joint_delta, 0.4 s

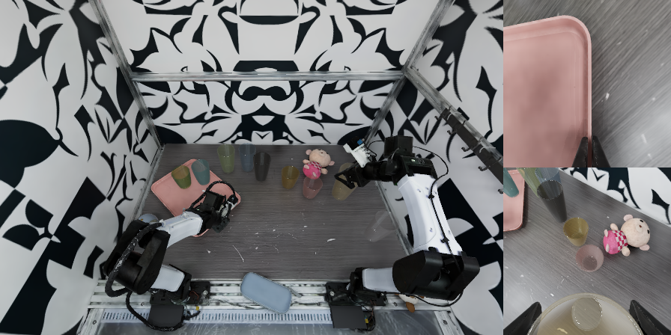R joints -8 77 83 -61 -31 -36, 336 -271 287, 56 43 -71, 61 -80 -1, 80. L joints -24 80 32 -11 -2 25, 282 188 31, 47 -17 -87, -68 -70 -23, 3. Camera -146 61 896, 63 0 -78, 0 -100 0

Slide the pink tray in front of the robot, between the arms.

R500501503498500500489 L353521564439426315497
